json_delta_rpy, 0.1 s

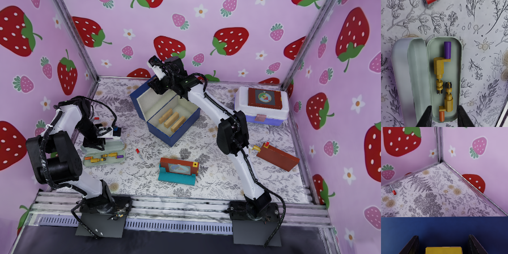R 490 143 249, 51 73 -45, 82 -58 0, 52. L 225 352 109, -6 -14 -99, -98 -17 9, 26. Camera -194 -42 911, 56 1 -83, 4 -100 1

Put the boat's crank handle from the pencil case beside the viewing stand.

{"right": {"position": {"x": 0.4, "y": 0.2, "z": -0.1}, "grip": 0.57}, "left": {"position": {"x": 1.5, "y": -2.2, "z": -12.9}, "rotation": {"roll": -0.7, "pitch": -0.4, "yaw": -0.1}}}
